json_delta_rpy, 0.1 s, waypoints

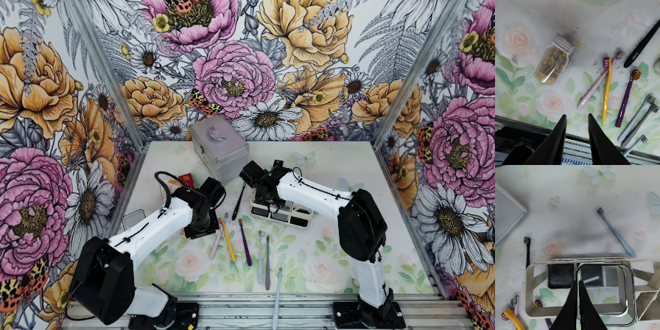R 364 -41 121, 48 -20 -85, -31 -95 4, 5. L 229 201 112, 16 6 -99, 30 -95 -1, 30. Camera -140 55 883, 65 0 -76, 0 -100 0

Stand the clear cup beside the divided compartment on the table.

{"right": {"position": {"x": 1.1, "y": 0.9, "z": 33.1}, "rotation": {"roll": 1.3, "pitch": -1.1, "yaw": 0.3}, "grip": 0.00}, "left": {"position": {"x": -9.4, "y": -42.4, "z": -11.4}, "rotation": {"roll": -1.9, "pitch": 5.1, "yaw": 1.5}, "grip": 0.34}}
